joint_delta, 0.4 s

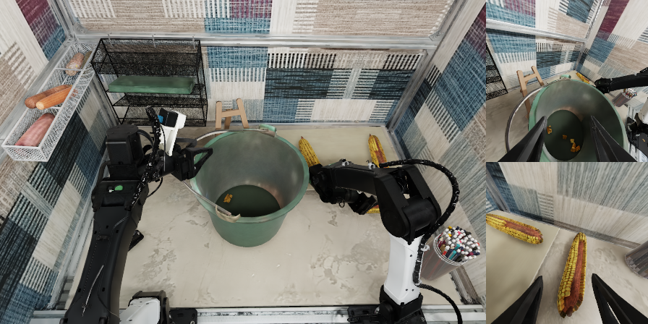R joints 22 116 71 -61 66 99, 349 -331 84, 23 -89 -40, -94 -30 13, 71. L joints 1 61 64 -23 49 1, 315 183 353, 63 -74 -24, -70 -67 26, 59. Camera -147 94 885, 62 -2 -79, -2 -100 1

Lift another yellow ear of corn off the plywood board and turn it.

R450531596393311568501
